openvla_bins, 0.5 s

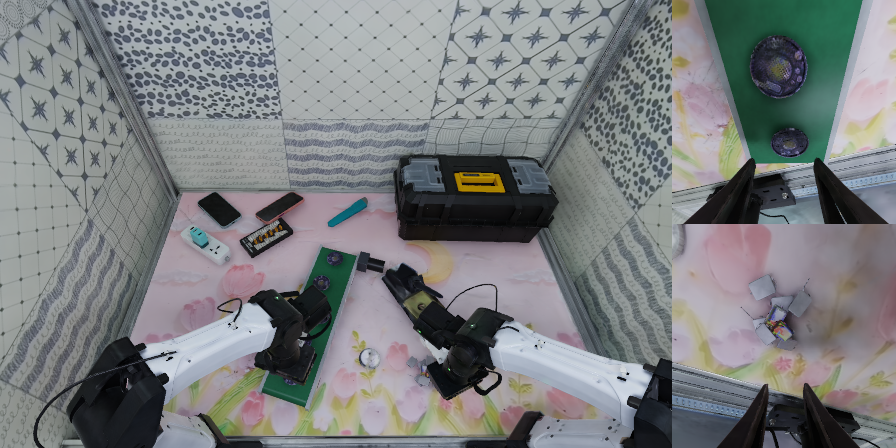R 235 337 789, 2 65 76, 91 -33 26, 33. L -101 308 794, -3 65 76, 94 28 -21, 58. Camera 887, 0 -64 -77

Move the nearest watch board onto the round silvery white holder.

97 105 153 128 95 90 94 128 138 140 128 127 128 165
